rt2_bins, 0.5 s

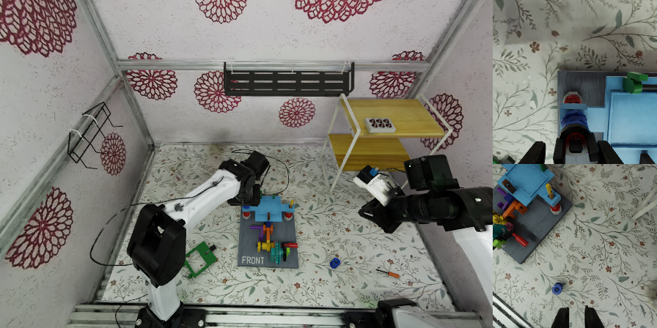R 227 -230 285, 41 32 -86, 62 -78 0, 15. L 343 93 142, 29 -3 -96, -1 -100 3, 38. Camera -74 76 833, 65 2 -76, 2 -100 -1

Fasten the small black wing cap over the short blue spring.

0 128 128 128 128 128 128 214 132 125 132 128 130 148 153
